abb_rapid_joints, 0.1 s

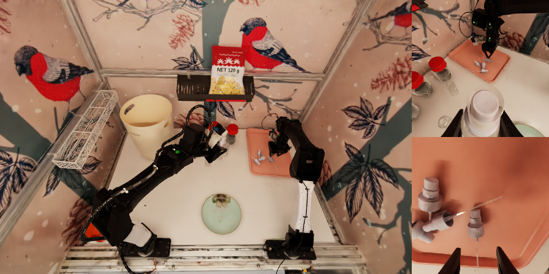R joints -3 139 126 -77 0 -10, 465 -333 67, -2 0 -100, 11 -99 0, 40. L joints -36 82 73 -19 20 10, 324 1 307, 47 -75 -46, -85 -53 -1, 35. Camera -153 78 916, 66 -1 -75, 1 -100 3
T_ROB_R: MoveAbsJ [-3.4,138.9,125.8,-76.9,0.0,-10.0], vmax, fine, tool0;
T_ROB_R: g_MoveTo 39.6;
T_ROB_L: MoveAbsJ [-35.7,81.7,73.2,-19.4,19.9,10.4], vmax, fine, tool0;
T_ROB_L: g_MoveTo 35.4;

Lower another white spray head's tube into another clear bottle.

T_ROB_R: g_MoveTo 40.0;
T_ROB_L: MoveAbsJ [-34.8,78.2,75.0,-26.9,9.8,5.9], vmax, fine, tool0;
T_ROB_L: g_MoveTo 13.5;
